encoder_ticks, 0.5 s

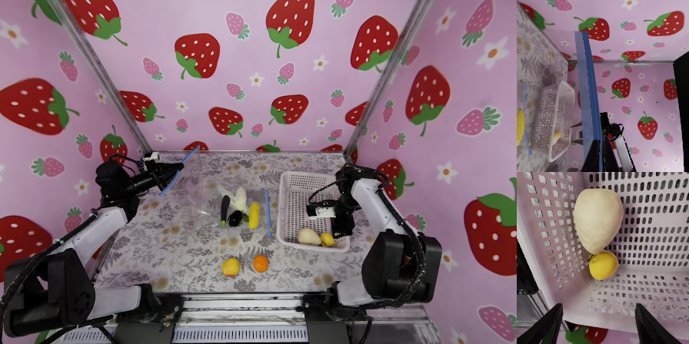R joints -7 89 71 -80 -2 -88, 232 -332 136, -14 3 -99, 98 -17 -14, 74. L joints 10 80 48 32 64 -90, 380 213 307, 56 -83 -1, 1 -1 100, 3. Camera -51 -55 796, 64 0 -77, -1 -100 0
1968,3064,2853,1138,2026,1052,74,2165,2961,2594,2410,2781,1026,3

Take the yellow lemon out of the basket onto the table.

1970,3099,2700,1323,2028,1059,73,1981,2906,2671,2116,2574,1245,0
